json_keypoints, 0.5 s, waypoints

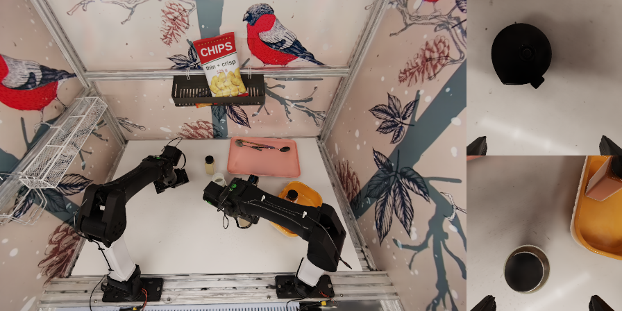R 229 -110 164, 40 -30 -87, -48 -87 8, 70. L 393 211 78, 29 8 -95, 39 -92 4, 86. Camera -124 -55 883, 65 0 -76, -2 -100 -1
{"right": {"points": [181.3, -74.1, 267.8, 250.9, -70.7, 160.2, 207.2, -149.5, 167.3]}, "left": {"points": [357.8, 201.7, 192.8, 413.5, 162.1, 80.7, 371.9, 259.9, 76.0]}}

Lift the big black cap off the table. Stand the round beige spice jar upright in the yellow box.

{"right": {"points": [181.3, -73.9, 267.7, 251.2, -69.9, 160.1, 207.1, -149.6, 167.3]}, "left": {"points": [433.9, 247.1, 196.1, 464.1, 201.2, 76.8, 413.2, 295.5, 75.7]}}
